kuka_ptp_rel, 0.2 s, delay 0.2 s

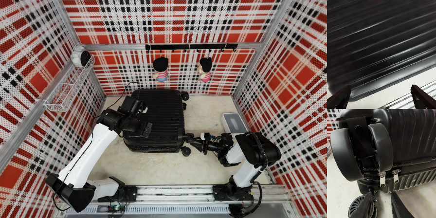R joints 8 100 10 73 -62 -16, 258 -120 105, 34 93 -12, 94 -34 1, 31. L joints -27 73 83 -73 2 -4, 254 170 275, 40 -24 -89, -41 -91 6, 89. Camera -121 55 878, 64 0 -77, -1 -100 -1

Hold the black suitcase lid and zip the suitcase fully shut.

END
